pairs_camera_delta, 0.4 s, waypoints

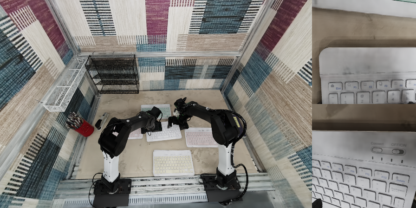R 135 170 948, -32 65 69, 95 19 27, 93. L -27 187 950, 9 44 89, 99 -15 -2, 93. Camera 884, 0 -63 -78

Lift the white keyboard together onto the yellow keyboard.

R: position x=-2 y=+40 z=-86 rotation rx=+2.4 ry=-3.9 rz=+3.8 | L: position x=+45 y=+37 z=-85 rotation rx=+1.9 ry=+6.4 rz=-1.2 grip=+1
